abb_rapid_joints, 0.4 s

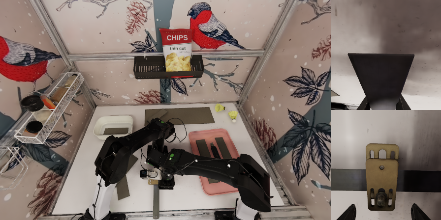R joints 64 103 75 -51 -2 -28, 162 28 73, 5 18 -98, 100 1 5, 63. L joints -41 123 100 -82 6 -41, 253 63 63, -26 9 -96, 1 -100 -10, 27. Camera -62 18 811, 68 -1 -73, -2 -100 -1
T_ROB_R: MoveAbsJ [64.3,102.8,75.1,-51.5,-1.9,-27.9], vmax, fine, tool0;
T_ROB_R: g_MoveTo 63.1;
T_ROB_L: MoveAbsJ [-40.5,122.9,100.0,-81.9,6.5,-40.8], vmax, fine, tool0;
T_ROB_L: g_MoveTo 27.2;

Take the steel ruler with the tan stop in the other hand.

T_ROB_R: MoveAbsJ [64.8,104.8,76.0,-52.7,-2.1,-26.7], vmax, fine, tool0;
T_ROB_R: g_MoveTo 62.5;
T_ROB_L: g_MoveTo 13.2;
